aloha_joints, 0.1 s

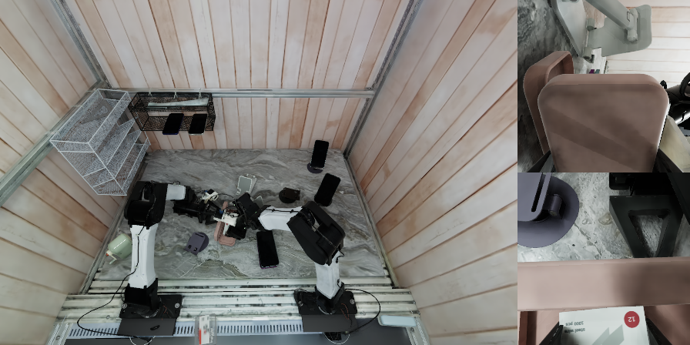R joints 46 110 61 -7 -20 -27, 275 53 33, 13 62 -77, 98 -21 0, 55. L joints -7 135 80 -64 84 28, 325 93 56, -19 -98 -10, 0 -11 99, 67. Camera -128 -63 888, 64 -1 -77, -2 -100 0
[-0.116, 2.359, 1.399, -1.114, 1.461, 0.494, 0.72, 0.798, 1.915, 1.065, -0.114, -0.342, -0.480, 0.59]

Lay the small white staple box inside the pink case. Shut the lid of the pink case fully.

[-0.116, 2.359, 1.400, -1.114, 1.460, 0.494, 0.66, 0.806, 1.933, 1.055, -0.105, -0.338, -0.480, 0.48]
